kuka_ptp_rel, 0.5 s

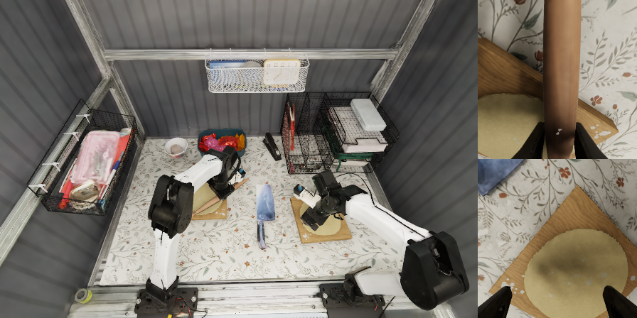R joints 17 77 49 -45 0 -29, 261 -220 84, 27 9 -96, 70 -70 13, 88. L joints -27 121 96 -65 -4 28, 366 132 53, 2 4 -100, -80 -59 -4, 27. Camera -117 65 882, 63 -1 -77, -2 -100 -1

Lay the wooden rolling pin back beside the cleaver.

L: PTP_REL {A1 -6.53, A2 1.34, A3 2.03, A4 -3.03, A5 0.69, A6 -27.15}
L: GRIP(16.0)
